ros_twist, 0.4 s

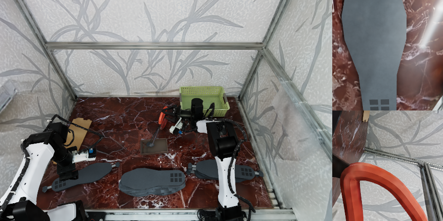R 485 -53 138, 15 99 -6, -21 9 97, 56. L 179 336 141, 1 -1 -100, -94 -35 -1, 86. Camera -124 -59 888, 64 0 -76, 0 -100 0

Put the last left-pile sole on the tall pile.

right_twist: {linear: {x: 0.000, y: 0.000, z: 0.000}, angular: {x: 0.00, y: 0.00, z: 0.00}}
right_gripper: {position: 0.015}
left_twist: {linear: {x: 0.004, y: 0.055, z: -0.007}, angular: {x: 0.01, y: 0.00, z: 0.05}}
left_gripper: {position: 0.086}
